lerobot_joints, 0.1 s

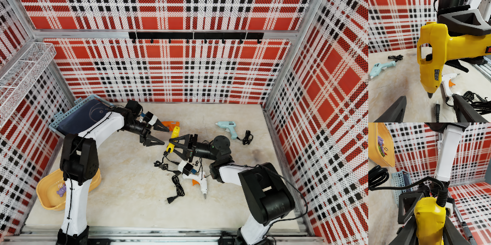R joints 21 96 39 67 -59 -74, 314 -30 240, 16 98 11, 12 -13 98, 31. L joints -17 130 109 -59 80 80, 389 10 188, -26 -95 -18, -96 27 -1, 62. Camera -116 -71 894, 64 -1 -77, 0 -100 1
{"right_j1.pos": 21.3, "right_j2.pos": 95.7, "right_j3.pos": 38.9, "right_j4.pos": 67.4, "right_j5.pos": -59.1, "right_j6.pos": -73.8, "right_grip.pos": 36, "left_j1.pos": -17.1, "left_j2.pos": 129.6, "left_j3.pos": 108.8, "left_j4.pos": -58.8, "left_j5.pos": 79.5, "left_j6.pos": 80.4, "left_grip.pos": 70}

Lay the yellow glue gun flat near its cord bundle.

{"right_j1.pos": 21.3, "right_j2.pos": 95.7, "right_j3.pos": 38.9, "right_j4.pos": 67.4, "right_j5.pos": -59.1, "right_j6.pos": -73.8, "right_grip.pos": 0, "left_j1.pos": -19.8, "left_j2.pos": 124.6, "left_j3.pos": 102.6, "left_j4.pos": -43.0, "left_j5.pos": 77.0, "left_j6.pos": 68.2, "left_grip.pos": 71}
